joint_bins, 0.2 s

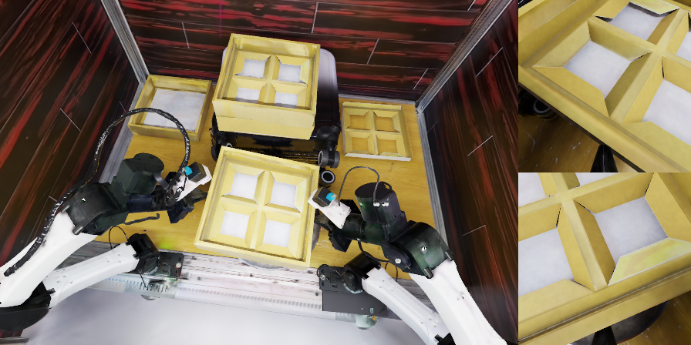R joints 38 34 52 -66 -18 -16, 100 -159 239, 32 64 -70, 88 -47 -4, 0. L joints -44 39 54 -55 14 12, 131 124 262, 37 -69 -63, -88 -47 0, 0. Camera -132 -25 914, 46 3 -89, 8 -100 1

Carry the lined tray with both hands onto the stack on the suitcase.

126 141 155 114 130 132 0 129 139 154 115 128 123 0
